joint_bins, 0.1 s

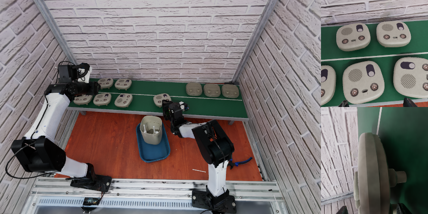R joints 34 113 58 37 3 92, 461 -13 126, 82 48 -32, -29 -13 -95, 49. L joints 12 83 83 -41 9 8, 412 360 288, 75 -1 -67, -1 -100 0, 52. Camera -106 -87 877, 58 10 -80, 14 -99 -2

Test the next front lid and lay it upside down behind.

128 131 132 127 128 128 137 128 128 128 128 128 128 142
